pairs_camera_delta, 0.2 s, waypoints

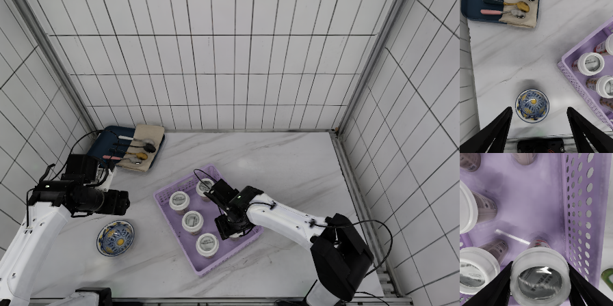R 14 241 845, -8 47 88, 91 -32 26, 70. L -353 152 781, 4 27 96, 100 7 -6, 85. Camera 889, 0 -64 -77

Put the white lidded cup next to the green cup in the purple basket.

R: position x=-1 y=+4 z=+14 rotation rx=+1.3 ry=-0.9 rz=+0.7 grip=-5 | L: position x=-1 y=+1 z=+0 rotation rx=-0.1 ry=-0.6 rz=+0.1 grip=+1
